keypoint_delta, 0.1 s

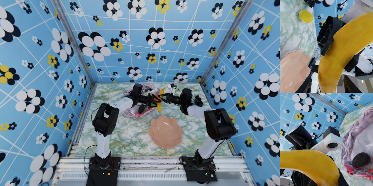R 145 674 521, -95 7 30, 20 88 43, 24. L 129 684 469, 97 18 -17, 18 -98 0, 53. Camera 888, 0 77 64, 100 1 0

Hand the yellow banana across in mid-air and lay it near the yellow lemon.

R502500499505521510496479489 L498498501500504499502495500
